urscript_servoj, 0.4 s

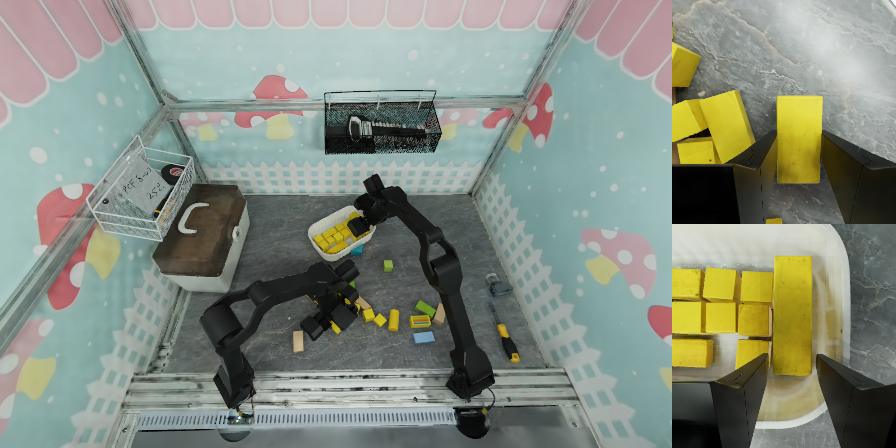R joints -25 142 130 -57 -5 -12, 520 -81 69, 31 21 -93, 57 -82 0, 36. L joints 5 101 64 -51 12 86, 171 46 39, -14 -15 -98, -69 72 -1, 26. Camera -124 53 887, 62 -2 -78, -2 -100 1
servoj([-0.4445, 2.4765, 2.2711, -0.9924, -0.0815, -0.2045]) # right
rq_move(149) # right
servoj([0.0886, 1.7697, 1.1184, -0.8967, 0.2043, 1.5041]) # left
rq_move(179) # left

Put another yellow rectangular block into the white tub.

servoj([-0.4198, 2.2169, 1.9353, -0.9026, -0.0608, -0.1625]) # right
rq_move(146) # right
servoj([0.3585, 1.7848, 1.3354, -1.0680, 0.2006, 1.3288]) # left
rq_move(211) # left
